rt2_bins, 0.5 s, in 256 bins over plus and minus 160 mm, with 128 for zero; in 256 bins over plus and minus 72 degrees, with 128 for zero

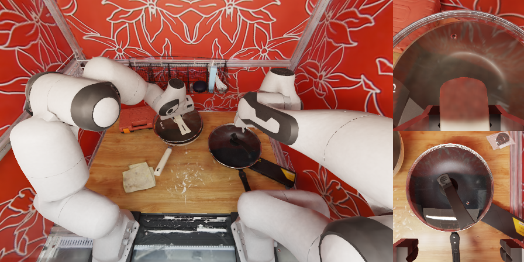R 329 -306 317, -1 1 -100, 0 -100 -1, 78. L 547 68 169, 21 10 -97, 42 -91 -1, 39. Camera -121 -51 876, 62 0 -78, 1 -100 0

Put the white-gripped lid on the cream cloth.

0 128 128 128 128 128 128 0 67 172 151 128 128 187 255
